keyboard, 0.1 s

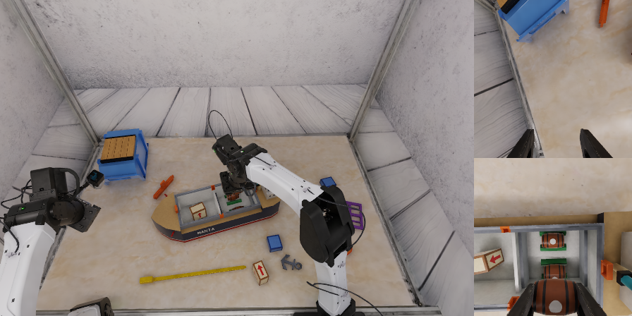R -8 726 514, -9 94 34, 97 0 25, 42. L -428 664 389, -15 84 53, 88 36 -32, 44. Camera 865, 0 75 66, 100 1 0

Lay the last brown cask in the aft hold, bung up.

R> f1 w1 x10 L> x1
